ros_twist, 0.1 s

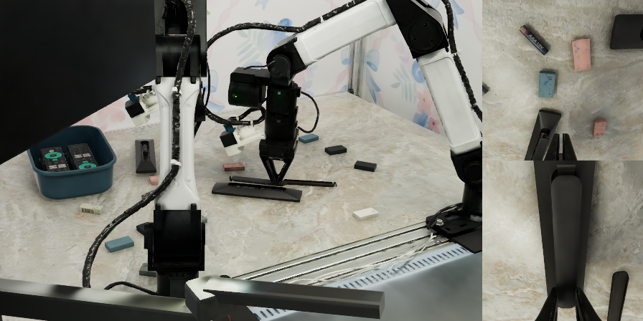R 260 -23 42, 2 2 -100, 77 -64 1, 16. L 372 120 109, 7 -4 -100, 93 -36 8, 0. Camera -829 658 639, 80 -44 -40, -48 -88 1

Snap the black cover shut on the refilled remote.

right_twist: {linear: {x: 0.004, y: 0.005, z: -0.007}, angular: {x: 0.00, y: 0.02, z: 0.00}}
right_gripper: {position: 0.010}
left_twist: {linear: {x: 0.000, y: 0.000, z: 0.000}, angular: {x: 0.00, y: 0.00, z: 0.00}}
left_gripper: {position: 0.000}
